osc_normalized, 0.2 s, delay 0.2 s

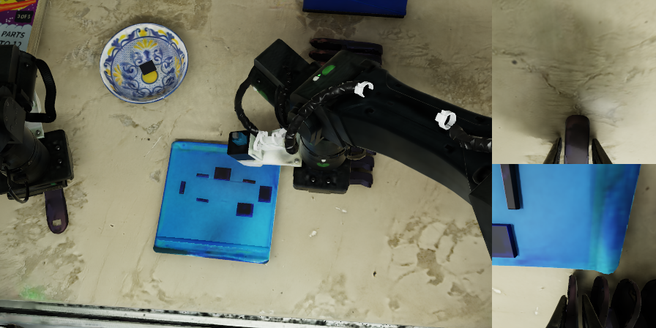R 264 -59 22, -1 -2 -100, 99 -11 0, 15. L 251 303 16, 0 0 -100, 24 -97 0, 26. Camera 3 2 860, 31 4 -95, 1 -100 -4

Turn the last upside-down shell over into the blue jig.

[-0.009, -0.012, 0.124, -0.004, 0.011, 0.001, 0.70, 0.002, -0.033, 0.069, -0.029, -0.036, 0.021, 1.00]
